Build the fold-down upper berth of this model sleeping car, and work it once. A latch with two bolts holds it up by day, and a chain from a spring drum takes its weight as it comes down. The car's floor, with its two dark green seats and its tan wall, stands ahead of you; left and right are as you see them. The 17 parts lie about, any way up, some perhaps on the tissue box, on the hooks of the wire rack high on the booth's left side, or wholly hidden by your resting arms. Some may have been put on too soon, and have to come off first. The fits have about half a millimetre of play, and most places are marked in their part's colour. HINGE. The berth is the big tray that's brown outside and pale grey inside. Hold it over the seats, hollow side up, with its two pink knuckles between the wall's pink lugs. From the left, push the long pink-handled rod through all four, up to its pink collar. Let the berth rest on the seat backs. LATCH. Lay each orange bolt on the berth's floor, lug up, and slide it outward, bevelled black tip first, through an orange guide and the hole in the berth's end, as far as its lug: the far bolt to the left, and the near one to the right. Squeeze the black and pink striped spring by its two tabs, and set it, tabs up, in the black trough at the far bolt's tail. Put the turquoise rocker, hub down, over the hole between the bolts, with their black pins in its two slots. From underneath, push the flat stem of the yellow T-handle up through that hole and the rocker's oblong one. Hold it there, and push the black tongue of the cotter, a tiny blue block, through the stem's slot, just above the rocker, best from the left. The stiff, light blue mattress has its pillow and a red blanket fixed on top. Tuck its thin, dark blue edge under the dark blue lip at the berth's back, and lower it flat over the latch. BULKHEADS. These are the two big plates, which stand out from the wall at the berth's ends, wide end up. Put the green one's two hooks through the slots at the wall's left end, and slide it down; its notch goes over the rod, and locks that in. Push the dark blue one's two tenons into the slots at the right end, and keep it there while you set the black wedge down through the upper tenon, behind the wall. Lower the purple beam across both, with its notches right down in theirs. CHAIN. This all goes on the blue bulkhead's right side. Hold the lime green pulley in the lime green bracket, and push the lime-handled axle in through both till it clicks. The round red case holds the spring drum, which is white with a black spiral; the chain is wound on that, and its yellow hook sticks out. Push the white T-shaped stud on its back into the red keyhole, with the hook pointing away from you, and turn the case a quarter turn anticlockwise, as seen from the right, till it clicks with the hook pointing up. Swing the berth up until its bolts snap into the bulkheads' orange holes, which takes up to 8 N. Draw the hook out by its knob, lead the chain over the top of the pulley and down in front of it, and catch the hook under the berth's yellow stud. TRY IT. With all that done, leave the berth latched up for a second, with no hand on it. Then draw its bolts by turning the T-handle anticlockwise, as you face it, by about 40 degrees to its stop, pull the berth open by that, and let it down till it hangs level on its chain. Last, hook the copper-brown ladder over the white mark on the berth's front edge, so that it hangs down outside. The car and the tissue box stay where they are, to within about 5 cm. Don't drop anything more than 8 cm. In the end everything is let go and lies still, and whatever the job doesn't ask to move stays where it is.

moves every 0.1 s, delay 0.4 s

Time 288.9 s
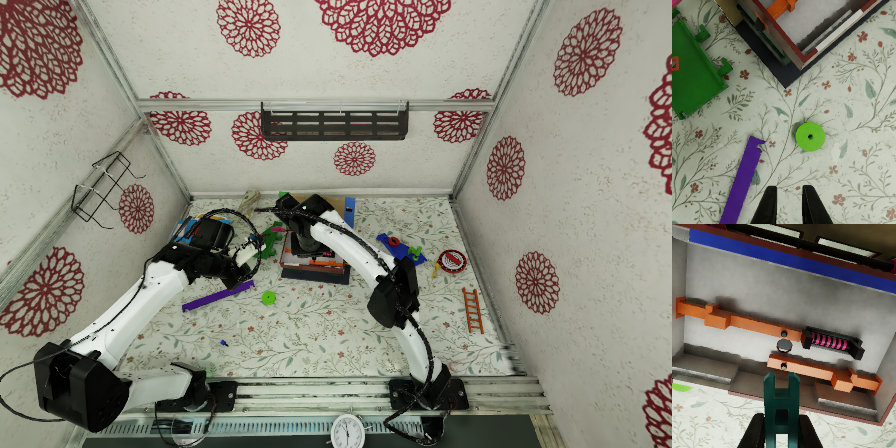C550 R482676373499596527599498511017 L438677359529588537568509427015

R497515510
R497511509
R498509509
R498509508
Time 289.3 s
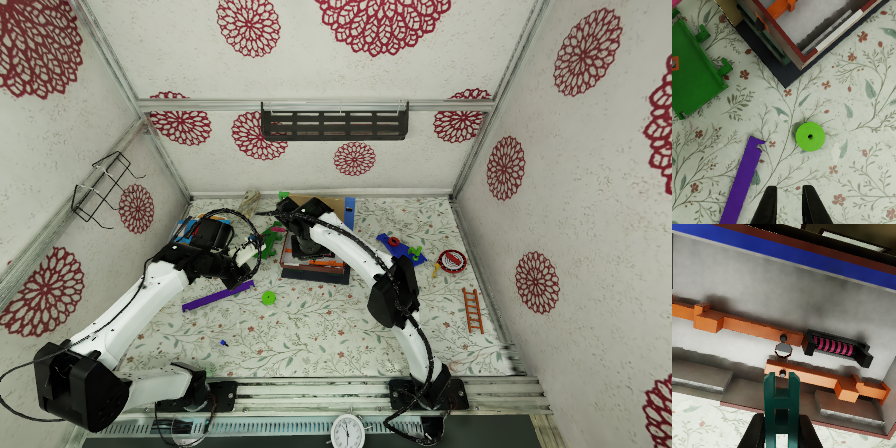C550 R482680374500596526599497511017 L438677359529588537568509427015

R498509507
R498509506
R499508505
R499506504
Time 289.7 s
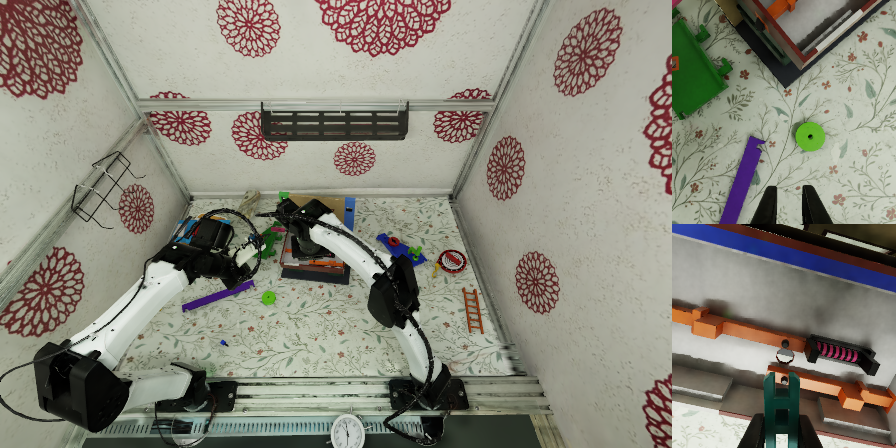C550 R482681375499596527599497511017 L438677359529588537568509427015

R499505503
R499504502
R500503500
hold
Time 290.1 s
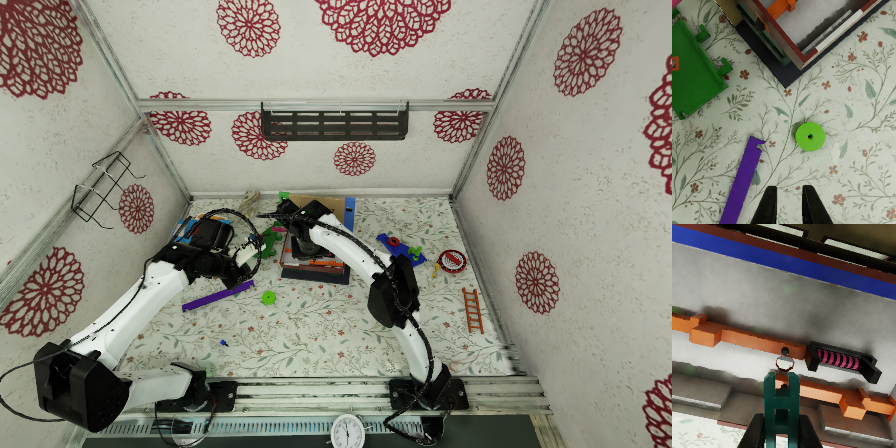C550 R482682376500596529599497511017 L438677359529588537568509427015

hold
hold
R500504500
R501508501
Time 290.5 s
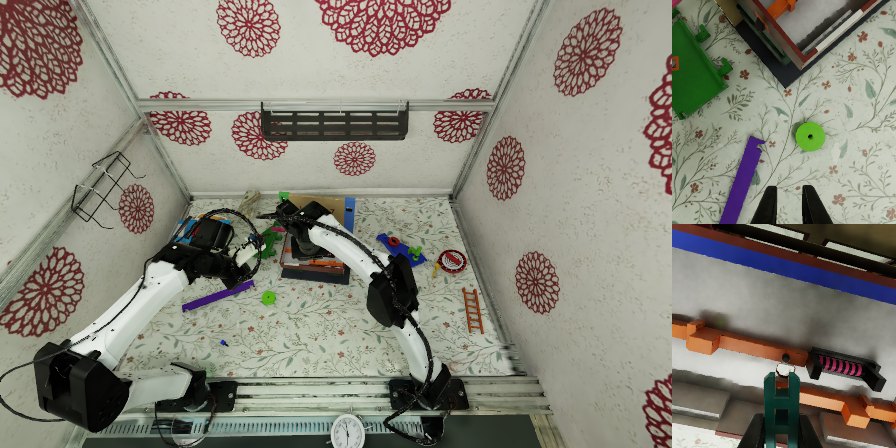C550 R481683376500596529599496511017 L438677359529588537568509427015

R501507501
R500506502500499500490
R500504504
R500506503
R501507503
R500506503500500500490
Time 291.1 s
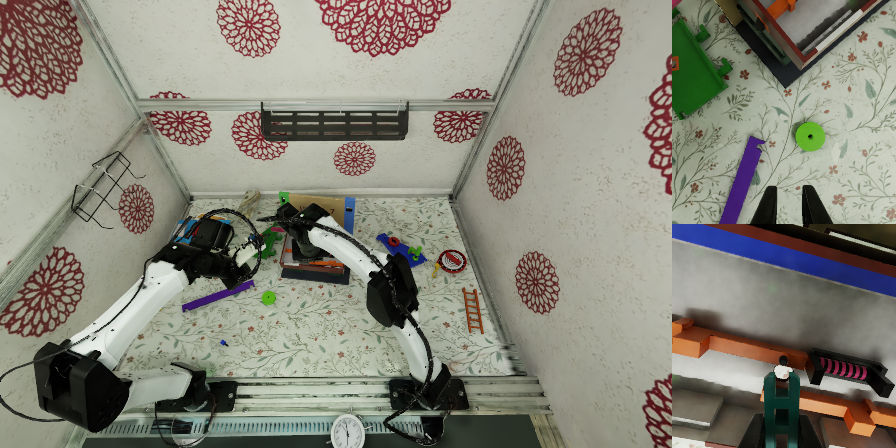C550 R482686376502596528599495511017 L438677359529588537568509427015

R499505503
R499503502
R500503502
R500502501
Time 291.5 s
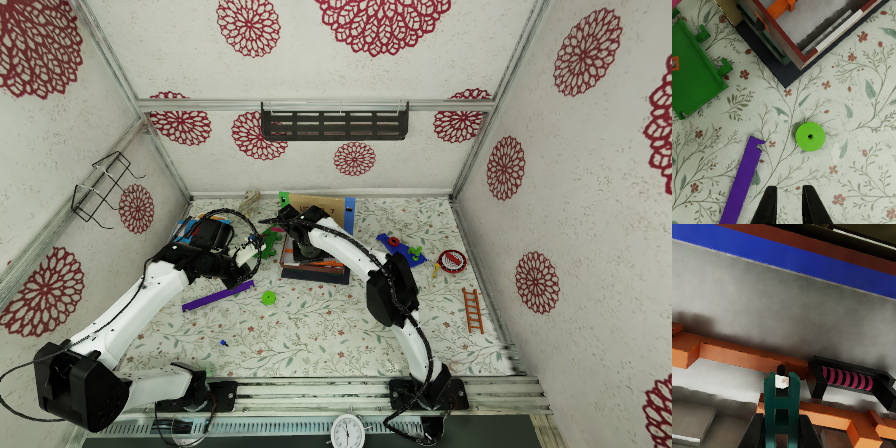C550 R482688377502596528599495511017 L438677359529588537568509427015

R500502501
R501502501
hold
hold
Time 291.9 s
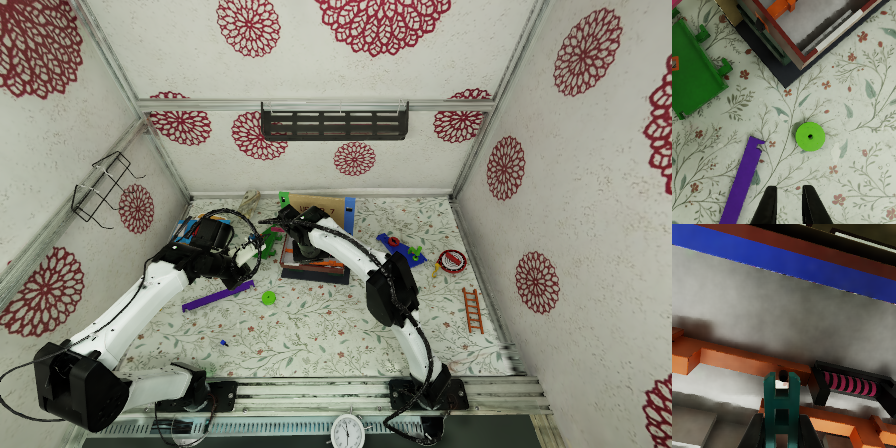C550 R482689378501596528599495511017 L438677359529588537568509427015

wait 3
R499503500501499499490
R499506500502498499490
R499507500
R499506500
R500503499
R500503499
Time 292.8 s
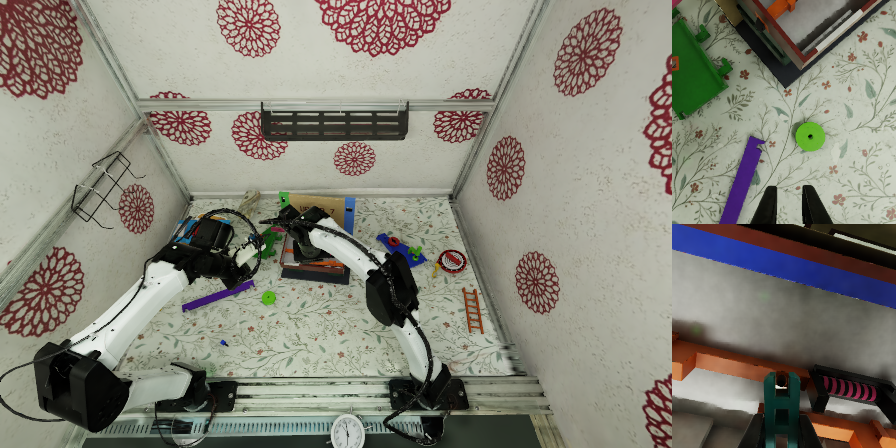C550 R482690378502596528599495511017 L438677359529588537568509427015

R500502499
R500502498
R500502498
R500502498
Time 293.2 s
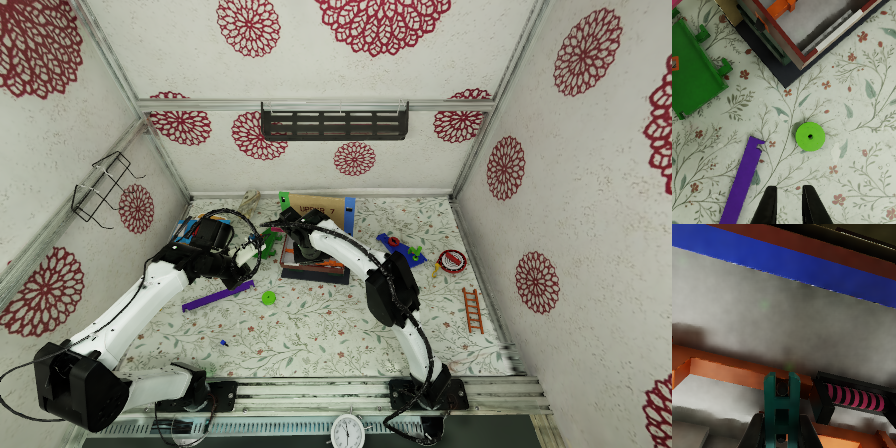C550 R482691378501596529599495512017 L438677359529588537568509427015

R500502498
R500502498
R500500499
R500497500500500500490
R500498500500500500514
R500498499500500500508
R500498499500500500506
R498498499
R498498498
R498498498
R498498499
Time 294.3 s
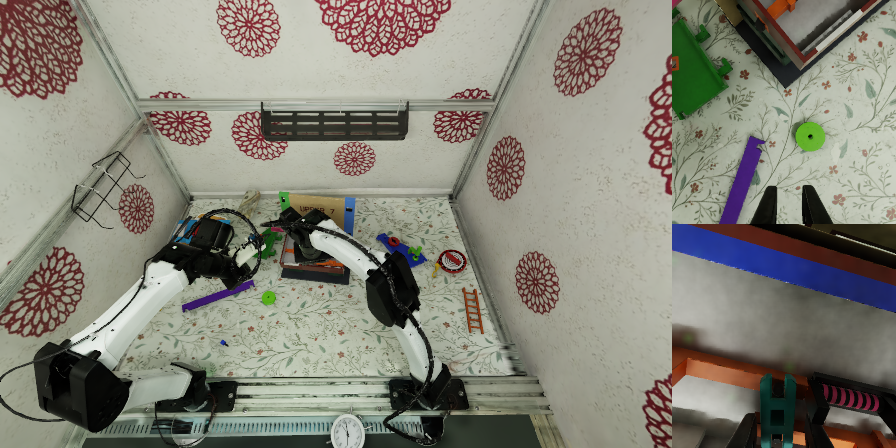C550 R483691378502595530599494512026 L438677359529588537568509427015

R498487496
R498476494
R498466493
R498463490
R501477490
R503492490497500498500
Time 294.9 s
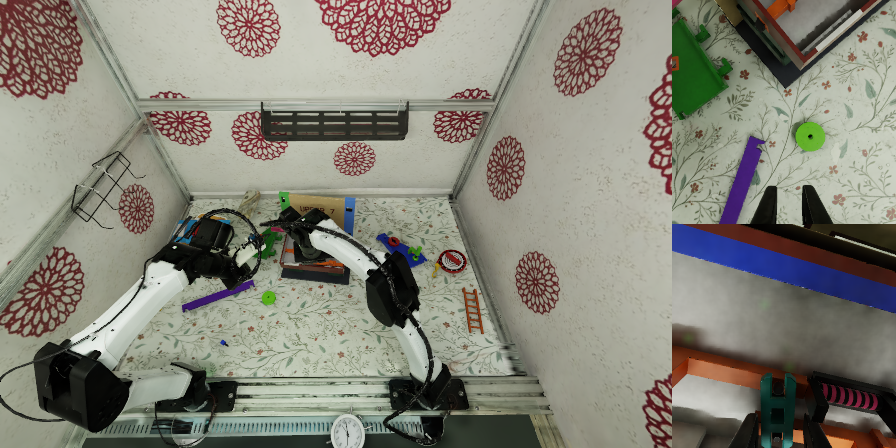C550 R483690379502595530599494512025 L438677359529588537568509427015

R503502490496500497500
R500503492497500499500
R498501494
R497499496
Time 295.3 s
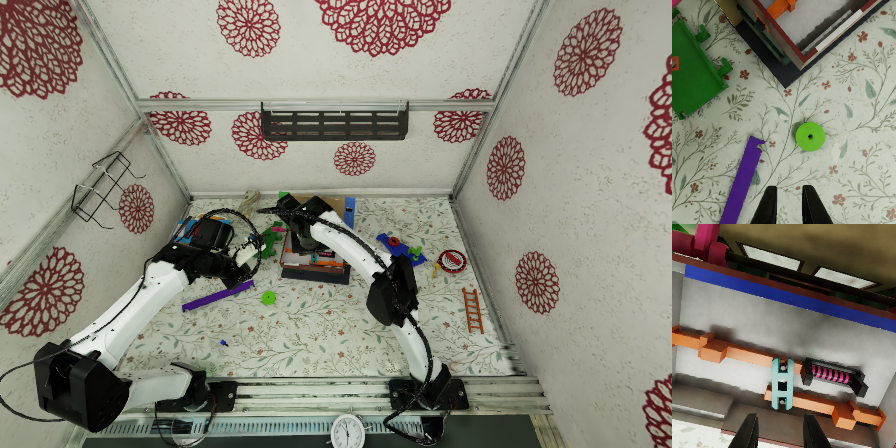C550 R482679379500595532599496512025 L438677359529588537568509427015

R497499496
R498499496
R499498498
hold
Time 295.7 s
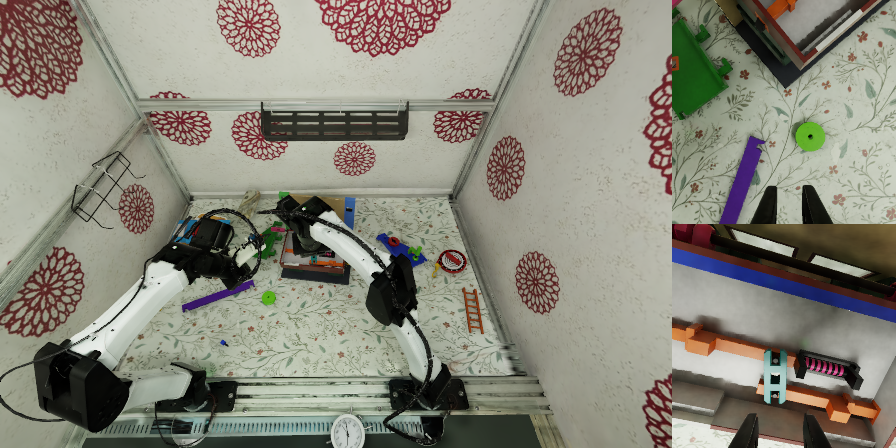C550 R483680378502595530599494512025 L438677359529588537568509427015

hold
hold
hold
hold
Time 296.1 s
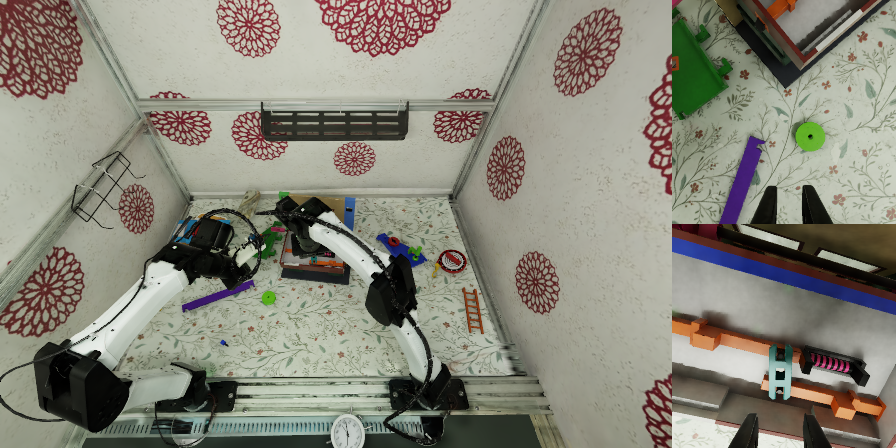C550 R482680377501596529599495513025 L438677359529588537568509427015

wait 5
R506497494503496501500 L486506498498503505529
R513495489506493503500 L471511496496506509529
R517490486509490505500 L459516493493509512515
R505482497511491508500 L470513493494508510500
R500480502513489509500 L471513491493511510500
R501487501513488508500 L468513490493512511500
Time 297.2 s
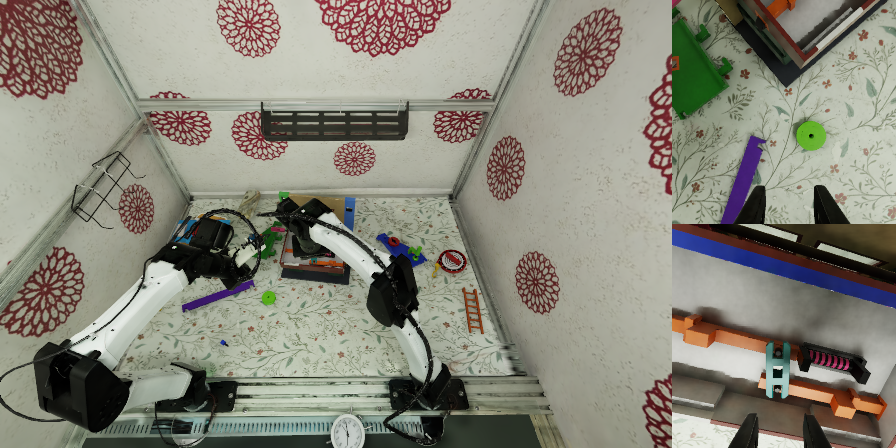C550 R484682375503596528599494513025 L436678359528589537567509427036

R509493494512486507500 L458515490492512513500
R504490499510489506500 L469510492494510510500
R501484501511489508500 L469510491494511511500
R503485502512489508500 L466511491494512512500
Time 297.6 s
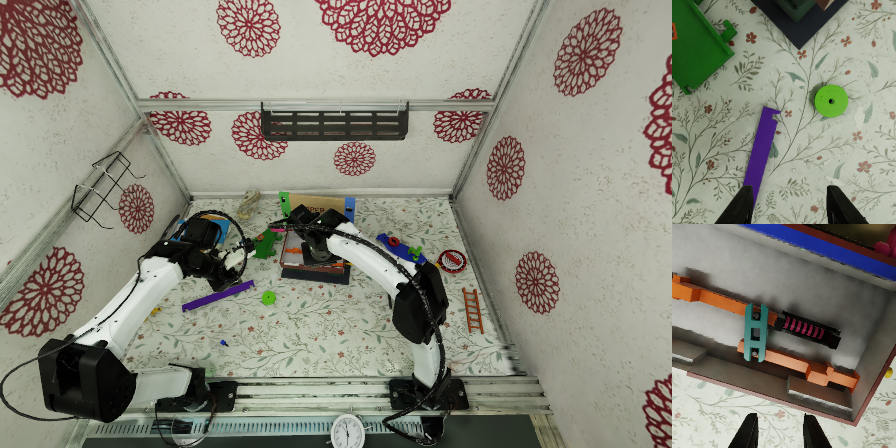C550 R490679369496594534598497520025 L426682357521593530562511422043

R511491495512487507500 L457514491492512514500
R506490499510490506500 L469511492494510511500
R504486501511489507500 L469511491493511511500
R504486501512488508500 L465511490493512512500
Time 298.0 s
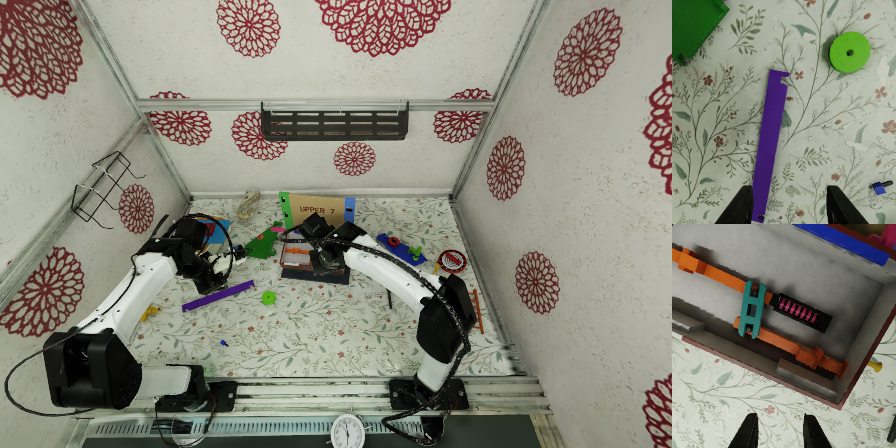C550 R494678365488591540595499530025 L415686356514596523554512417043

R511490495512487507500 L456515488491512513500
R505488498510490506500 L468512489492509510500
R502485499511489507500 L469513488491510511500
R503487499511488507500 L466515488491511512500
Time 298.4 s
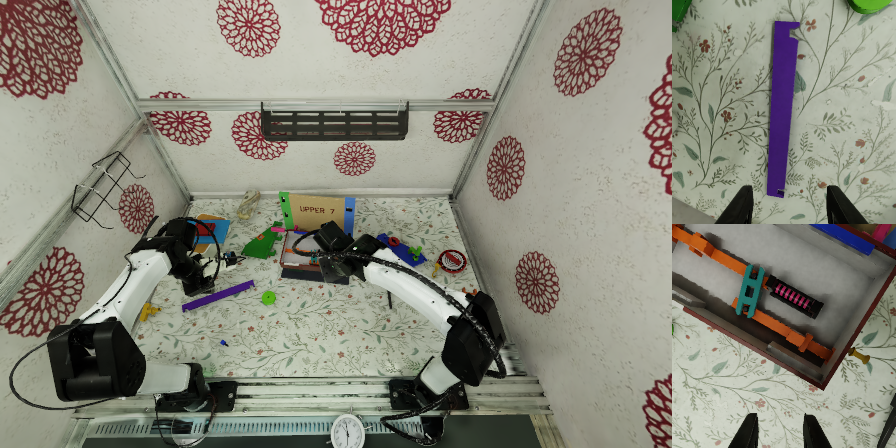C550 R499676361480587545592501539025 L405689355505598518546513412043

R510490494512487507500 L457518487490512513500
R505488497510489506500 L467515488491509510500
R503486497511488506500 L468516488491510510500
R504487497511487506500 L465516488490511511500
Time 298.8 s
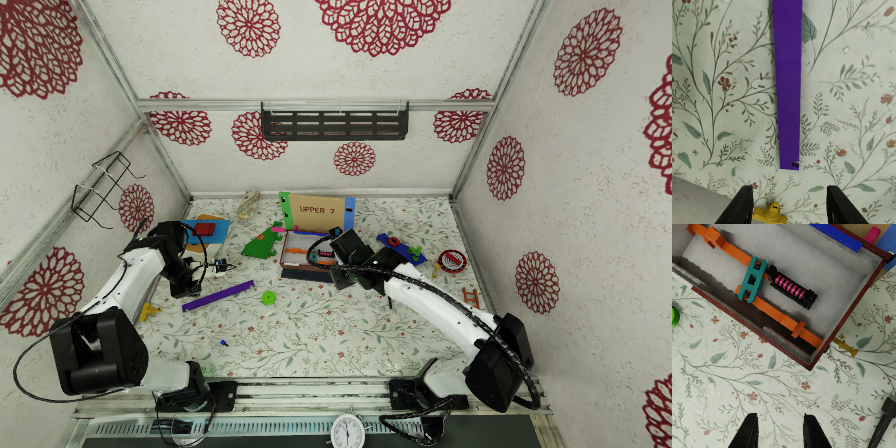C550 R504675357472583549588502547025 L394692353495599512537513408043

R509490494511487506500 L460519486489511512500
R505489496510489505500 L468516487490509510500
R501487497510489505500 L474514488491509509500
R499490498509489505500 L477512489492508508500
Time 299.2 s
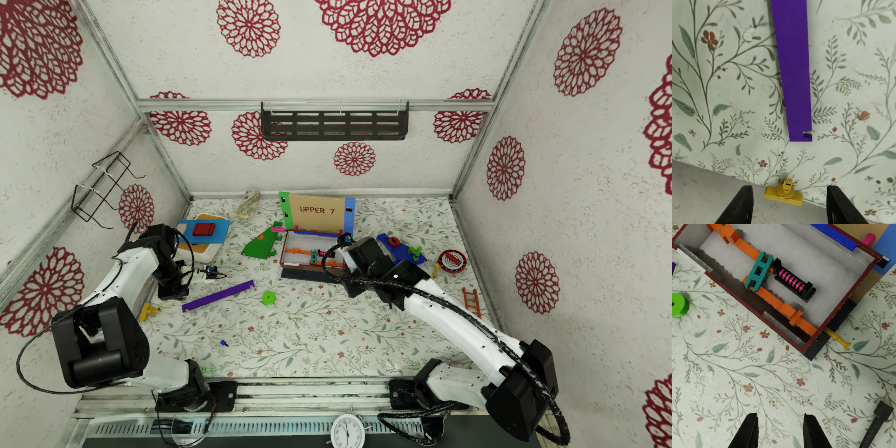C550 R509673354464578552584503555025 L383696352486599508528511405043

R501492499508491504500 L478512489492507507500
R500491499508491504500 L480512489492506506500
R498490501508492504500 L484510490493505505500
R498492501507493504500 L487510489494504504500
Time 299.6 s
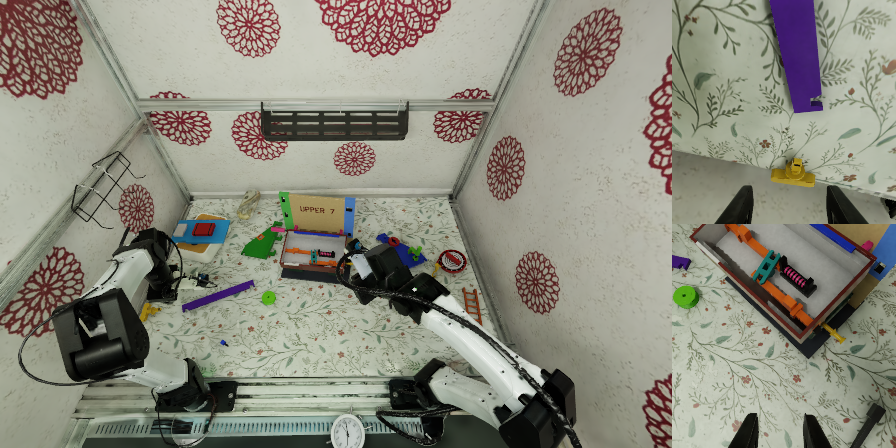C550 R513672350457573553579502561025 L373699351476597504520509402043

R498492502506494503500 L489509489494503503500
R497492502506494503500 L490509489493503503500
R497492502506494503500 L491509489493503503500
R498493502506495503500 L491510489494502502500
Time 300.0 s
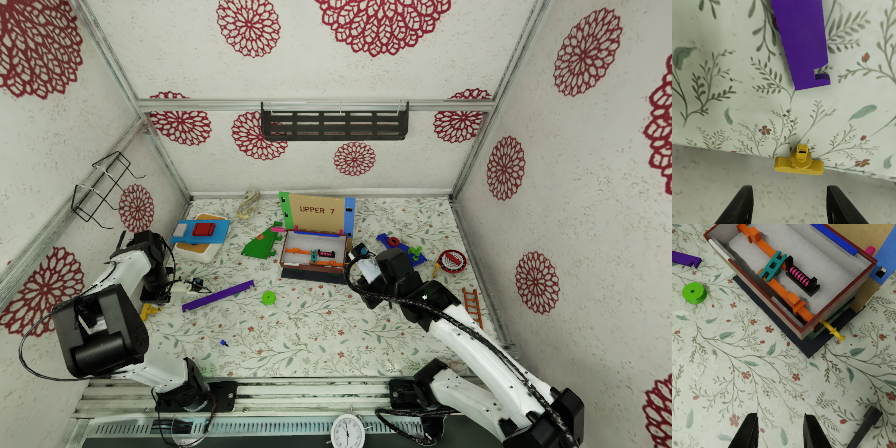C550 R515671348452570554575501566025 L367701350470595502515507401043

R497492503505496503500 L493508489494501501500
R496492505505496502500 L496508489495501501500
R495493506504497502500 L499507490495501500500
R495493506504497502500 L500506490495501500500
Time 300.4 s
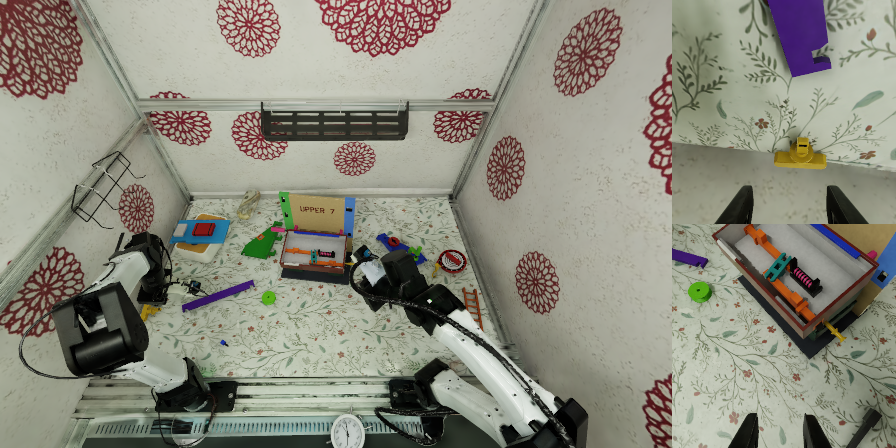C550 R516671347450568553573501568025 L364702350467594501512505401043

R495494506504498502500 L500505490495500500500
R496494506504498502500 L501506490495500499500
R496494505504498501500 L501506491496500499500
R497497504 L501505493497500499500
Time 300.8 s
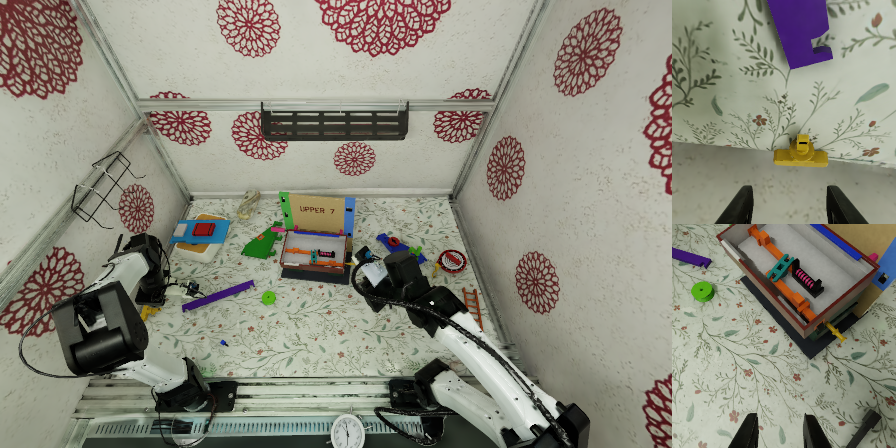C550 R516670347448567553572501569025 L363703350466594501511505401043

R498499502 L501502495
L500500497
L501500498
hold
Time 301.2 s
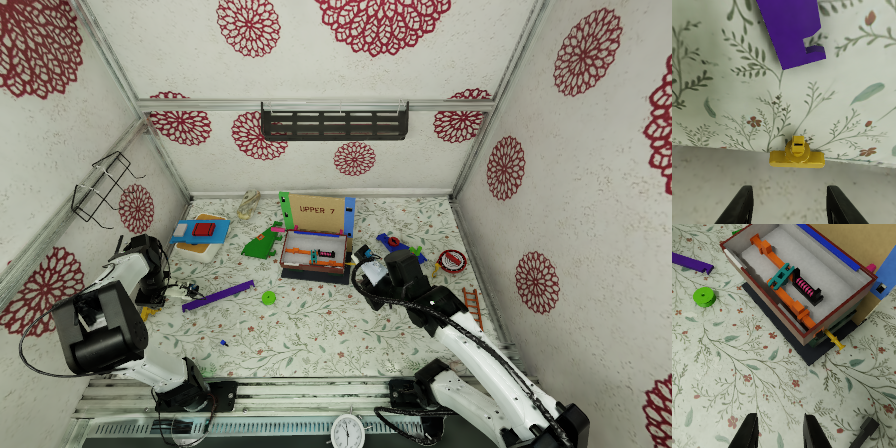C550 R516669348447565554571500570025 L363704348466594499510503401043

hold
hold
hold
L496510500499499501500
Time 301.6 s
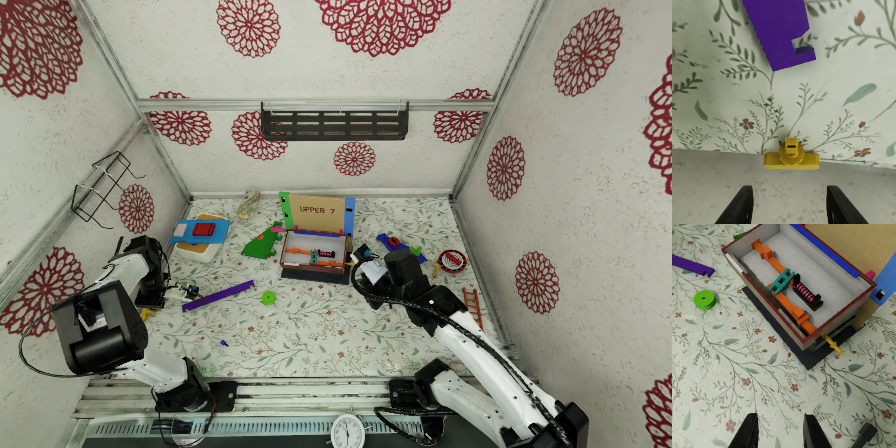C550 R515669348446564555571499571025 L363704347466594498510501401043

L493517500499498501500
L491521500499498502500
L490518502500498502500
L490513505502499503500
L491511506502499503500
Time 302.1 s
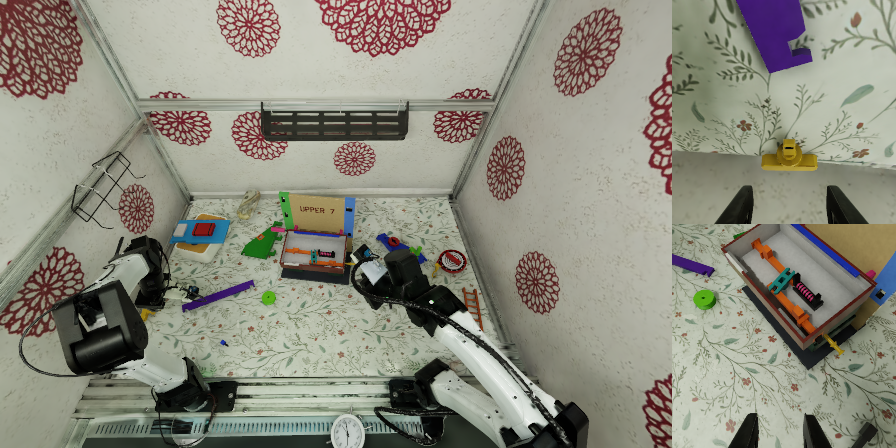C550 R515669348446564555571499571025 L363705347466594496511500401043

L492509505502500503500
L493508505
L493508504
L493508504
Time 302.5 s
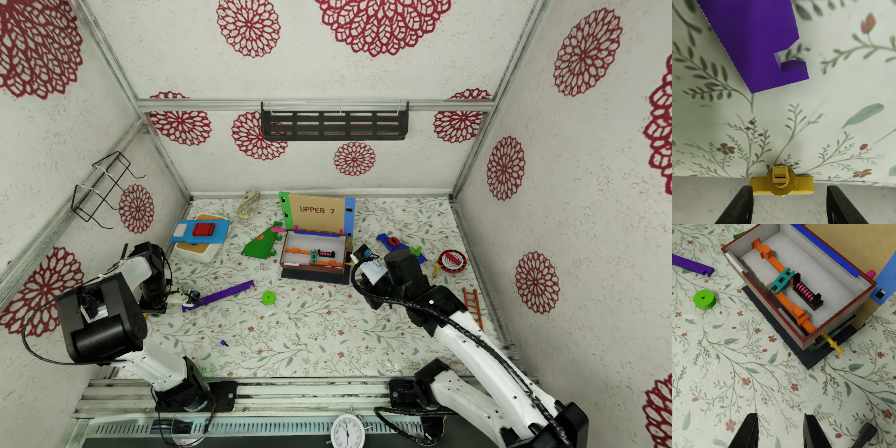C550 R515669348446564555571499571025 L361712346466594493512497401043

L493508504
L494505504
L496503504
L497501504
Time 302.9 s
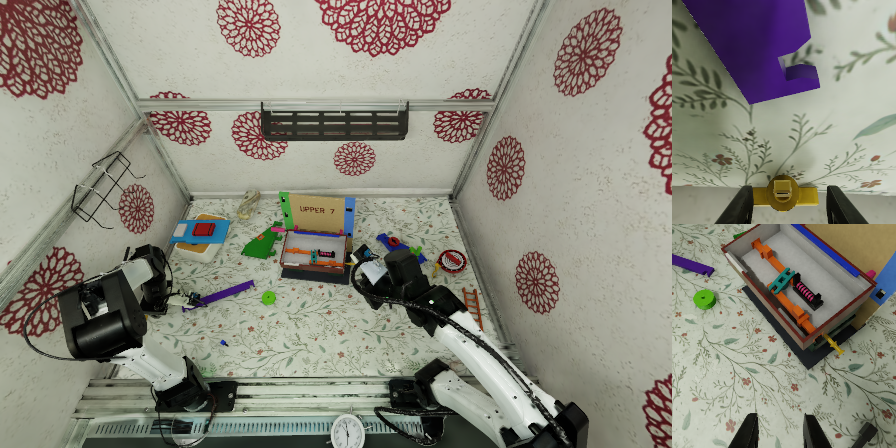C550 R515669348446564555571499571025 L360714346465593493513498401043

L497501503
L498500503
L498500503
L498500502
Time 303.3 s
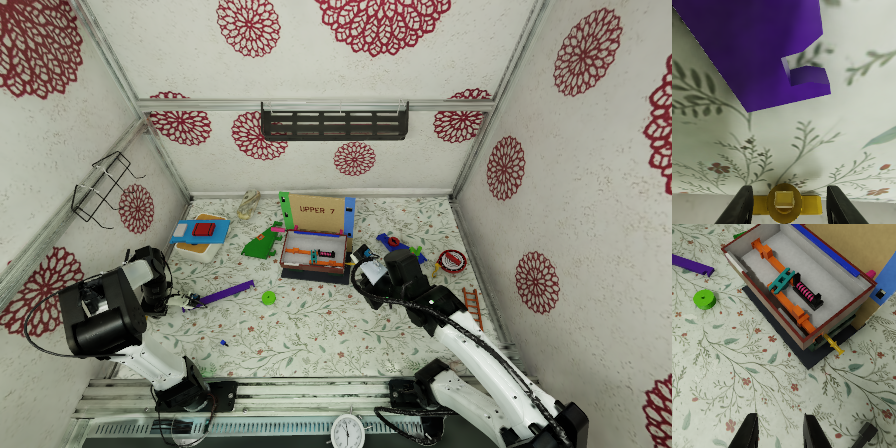C550 R515669348446564555571499571025 L359716346465593494512498401043

L499500501
L499500501
hold
hold
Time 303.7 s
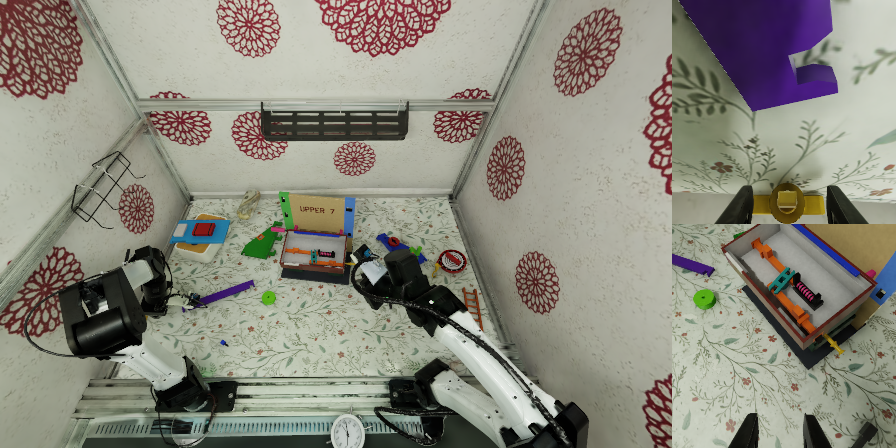C550 R515669348446564555571499571025 L359716346464593494512499401043

hold
L500500500500499499460
L500500500500499499460
L500500500500500500479
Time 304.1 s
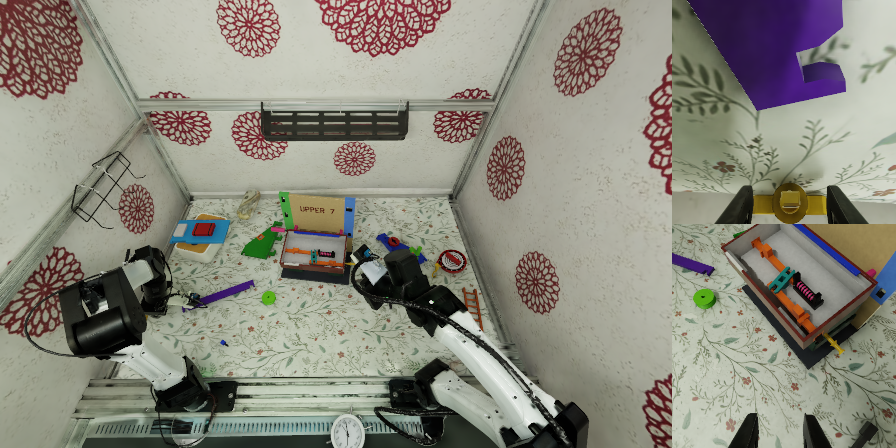C550 R515669348446564555571499571025 L358716347464593495512499401043

L500500501500500500492
L500500501500500500491
L500499501500500500491
L501500501
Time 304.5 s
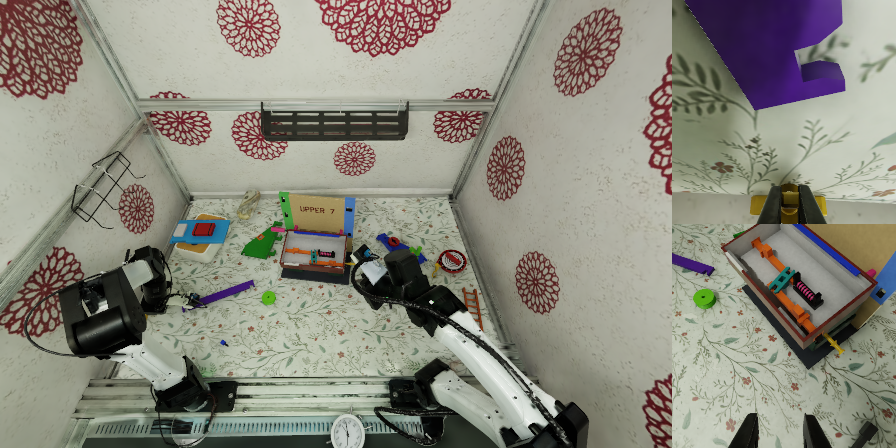C550 R515669348446564555571499571025 L358716347464593495513499401010

L500500501
L500500501
L500499501
L501488500
L501477500
L501467501
L500459502
L501467500
L502479498
L504490496
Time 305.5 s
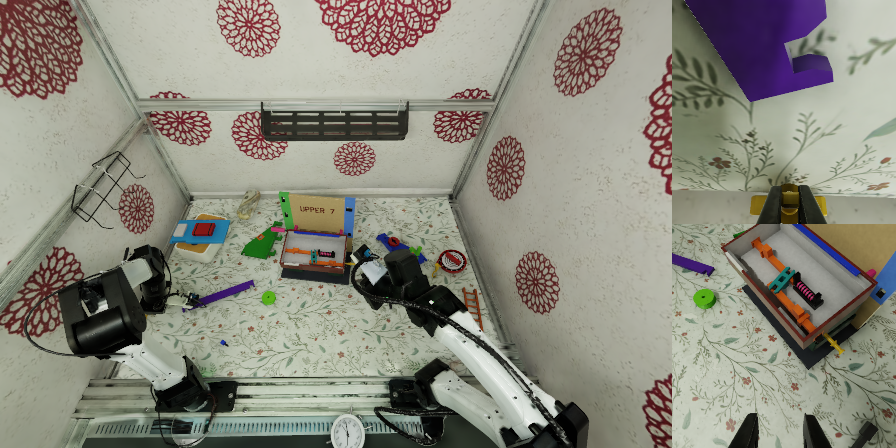C550 R515669348446564555571499571025 L358714346465593493513497401010

L503493498
L501493501
L500493502
L500494502
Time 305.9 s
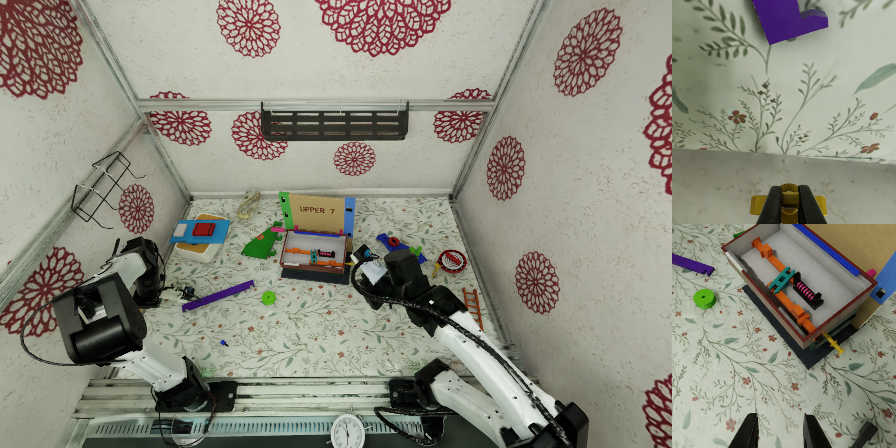C550 R515669348446564555571499571025 L358707347464593493513498401010

L500496502
L500498502
hold
hold
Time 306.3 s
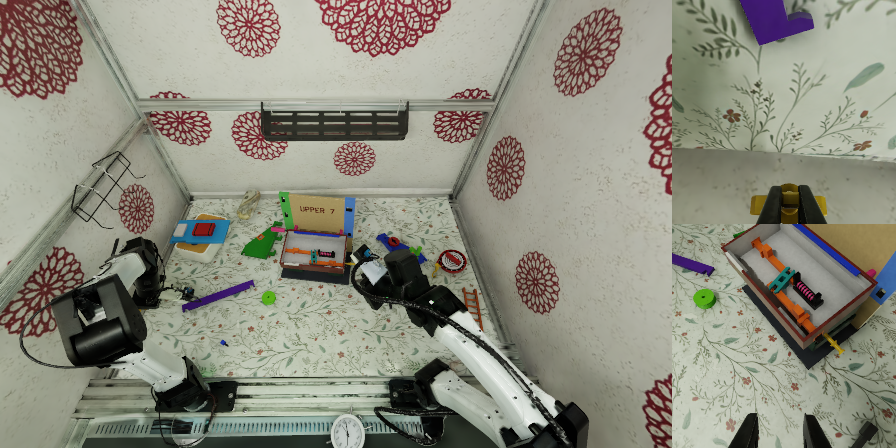C550 R515669348446564555571499571025 L358706346464593493513497401010

L499489501
L499478501
L500468500
L501465498
L503478495
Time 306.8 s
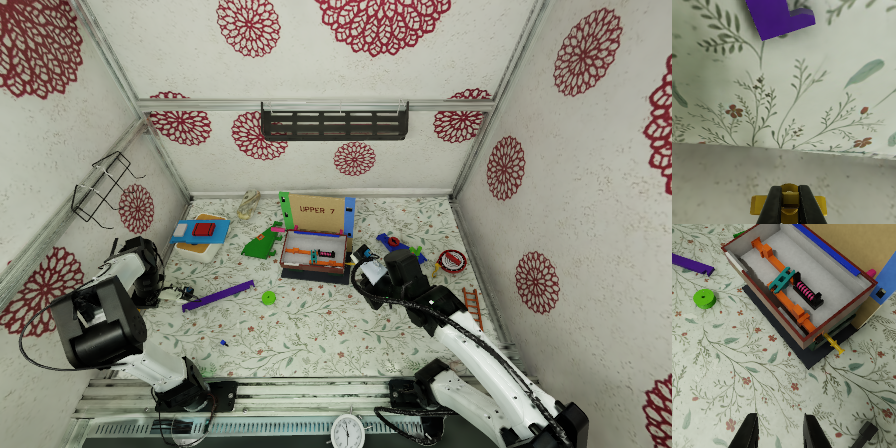C550 R515669348446564555571499571025 L358705346464593494513498401010

L504491493497500498491
L505501493497499497491
L503503495498499498491
L502503498
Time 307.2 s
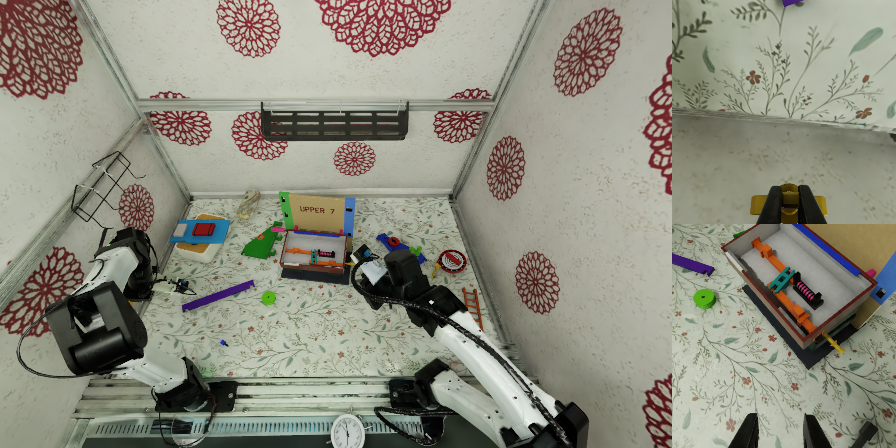C550 R515669348446564555571499571025 L357695348462592497513502401010

L501502499
L501502499
L501502499
L501502499
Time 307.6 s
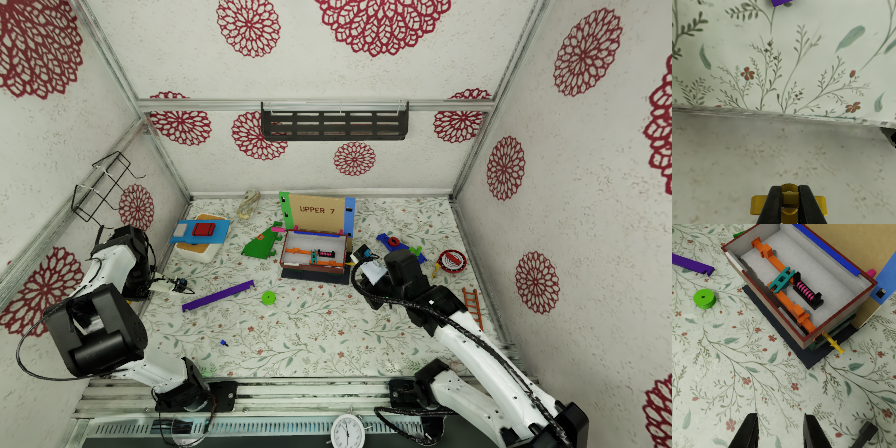C550 R515669348446564555571499571025 L358693347463593495513499401010

L501502499
L501502499
L501502499
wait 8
R485500498501502501521 L514496501502498495491
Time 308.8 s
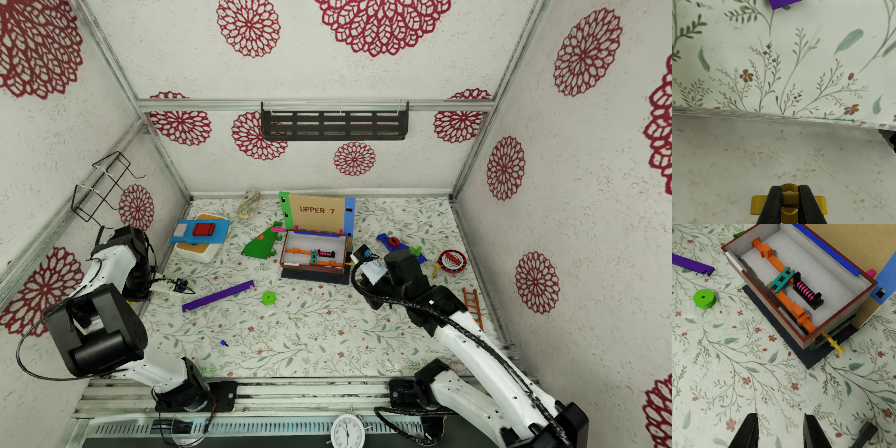C550 R515669348446564555571499571025 L358694346464593494513499401010

R471500496502503502521 L528491503503496490491
R462500496503504503512 L537488503504495487491
R461498502505508505500 L542482505506494485491
R462496506506511507500 L544479505508492484491
R463493507507511508500 L543480504507492484491
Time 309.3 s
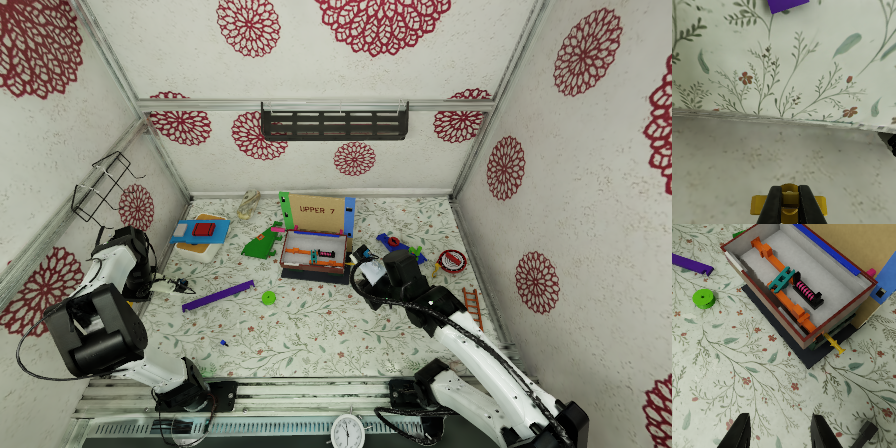C550 R513669347446564554570498571039 L360694346466594494515499401010

R462491507507512510500 L546481504507492483491
R460491507507512511500 L547481504507492483491
R460490506507511512500 L545481504507492483491
R459488506507511514500 L546480505507492483491
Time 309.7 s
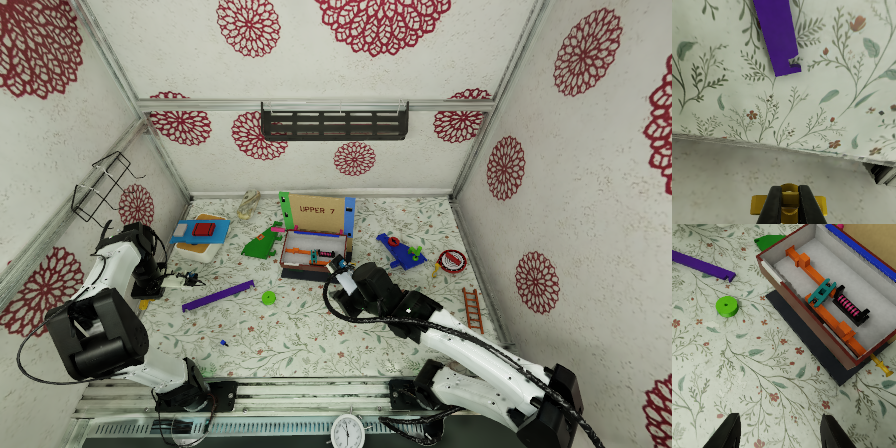C550 R499671343445563555569497572045 L371691347479598497520501402010

R457484506507511516500 L547479506507492482491
R457483505507510517500 L546480506507492482491
R454480505506509519500 L546479506507491482491
R452477504506509521500 L547478506507491481491
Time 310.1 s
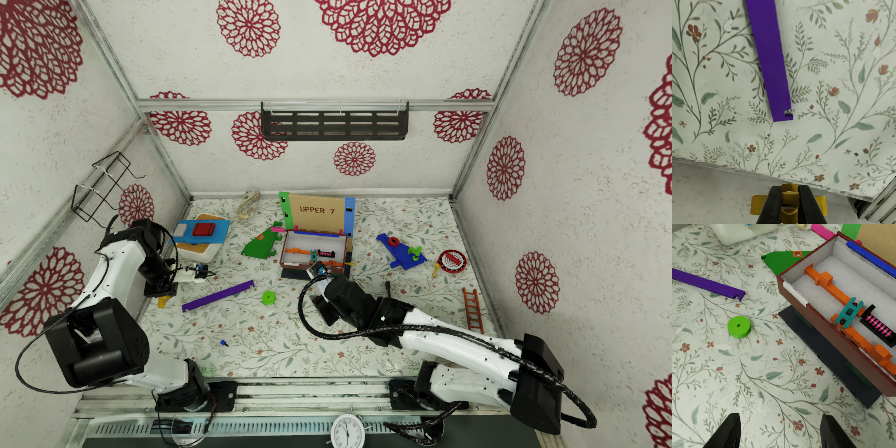C550 R487674341446558560573498568045 L384687348494600502526503404010

R453475504506508522500 L546479506507492482491
R467476504505507518500 L547478507508492481491
R482477506504506514500 L549478507508491481491
R491477507503505511500 L546480507507492481491
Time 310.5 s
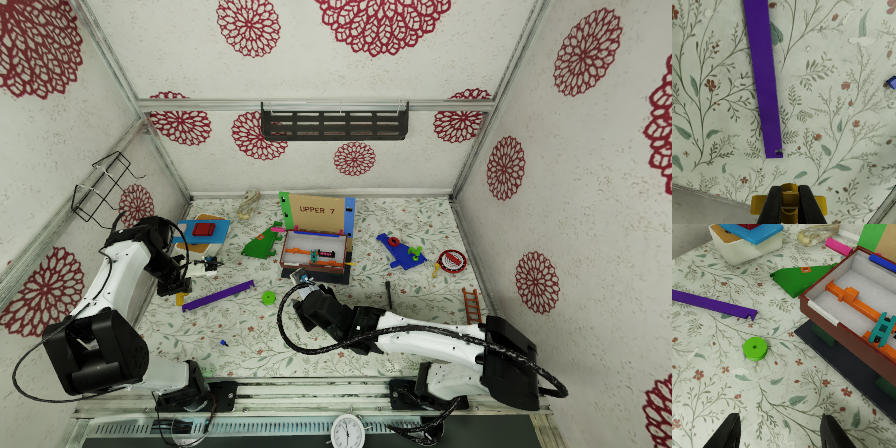C550 R475676340444551565577501564045 L397684349509599507534503406010

R492480506502504508500 L547481507507492481491
R493483504502503507500 L548482507507491480491
R493485504502502506500 L546483507507492481491
R495490502501501504500 L546481509507492480491
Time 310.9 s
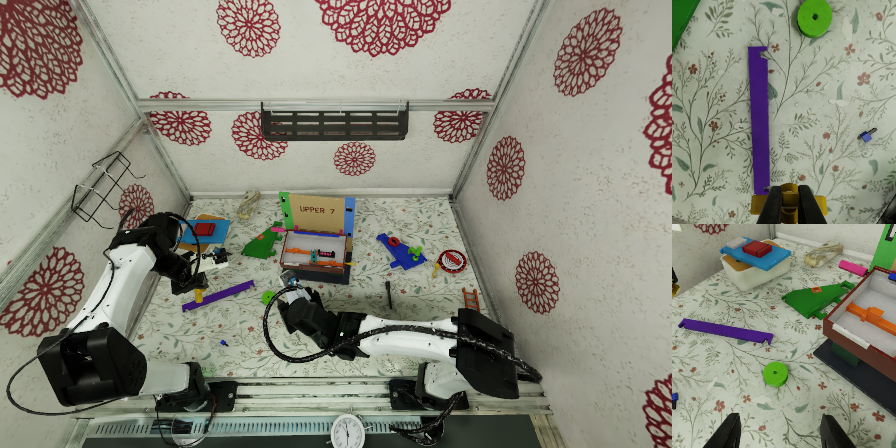C550 R466674340442543569579507561045 L410678350524596514541503409010

R497496501 L547480511507491480491
R498499500 L545480511507492480491
L546479511508492480491
L545477512509491480491
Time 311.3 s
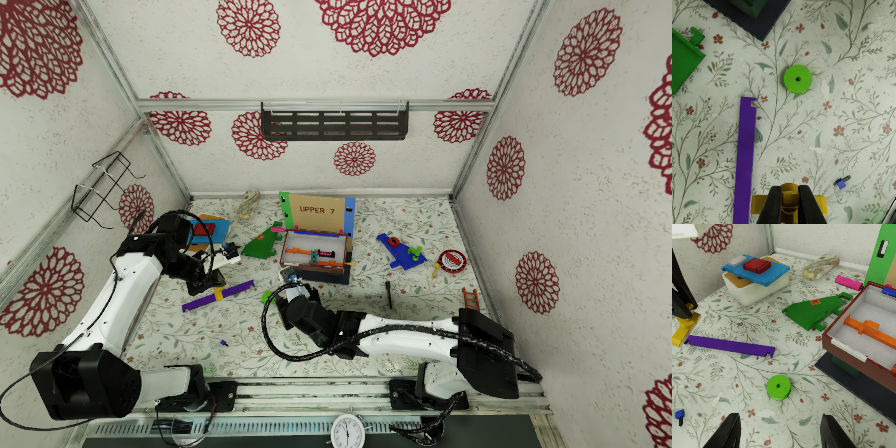C550 R465670341441539571579511560045 L423675350537591521547501412010

L543477513509492481491
L531480513507493485491
L526480514507494486491
L524482513507495488491
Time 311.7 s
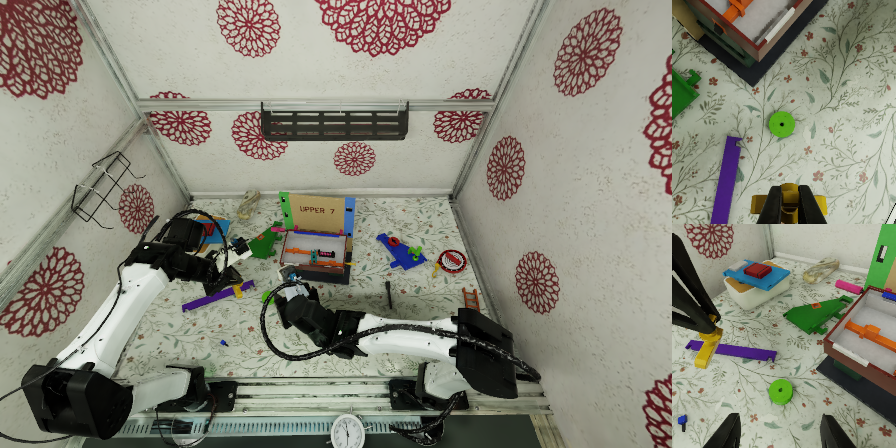C550 R464670341441538571580512559045 L436671350549583527553497416010

L525483510507497488491
L522482510508497489491
L518483511507497491491
L516483510507498492491
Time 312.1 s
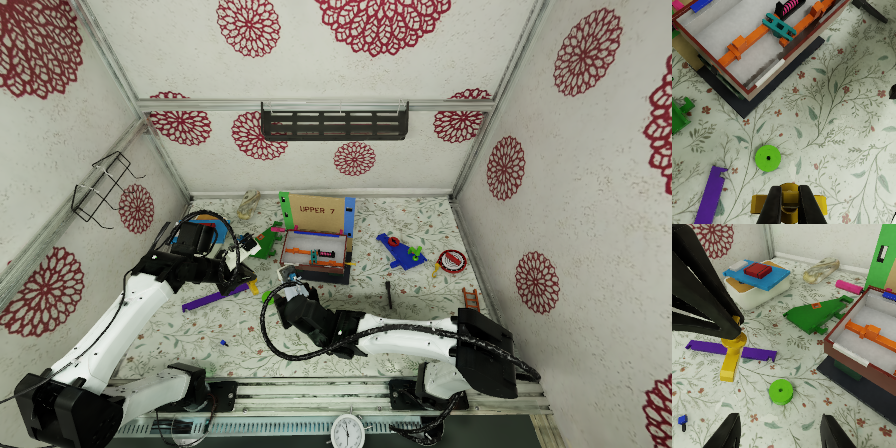C550 R464670341441538571580512559045 L445669351556576534559493419010

L515484510507499493491
L514485509507499493491
L513486508508499494491
L511486508508499495491
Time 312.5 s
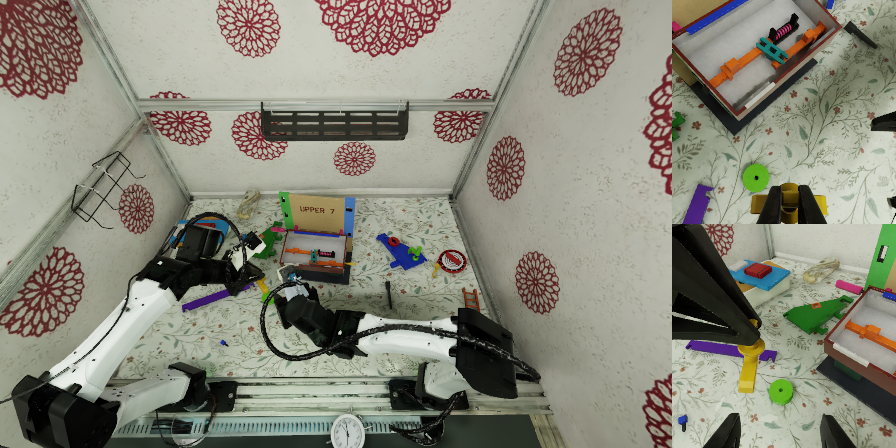C550 R464670341441538571580512559045 L450667352560571537561489421010

L508486508508499496491
L506487509507499497491
L504489509507499498491
L504489508506500498491
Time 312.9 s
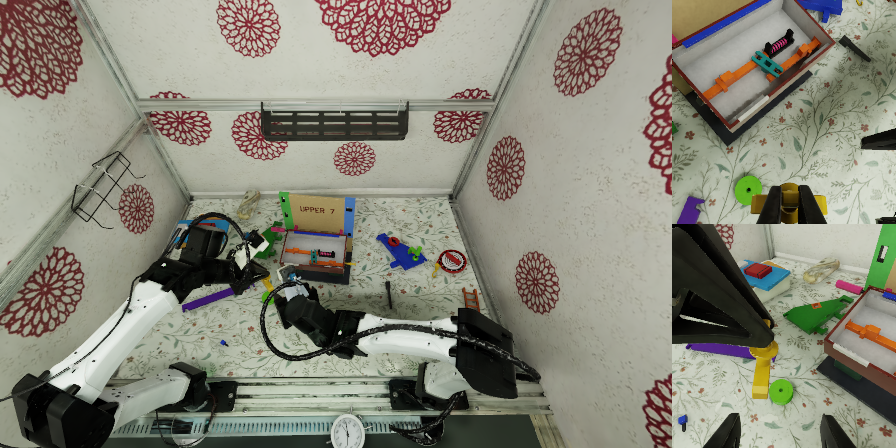C550 R464670341441538571580512559045 L454666352563568538561487422010

L504490508506500498491
L504490507506500498491
L503491506506500499491
L502493505504500499491
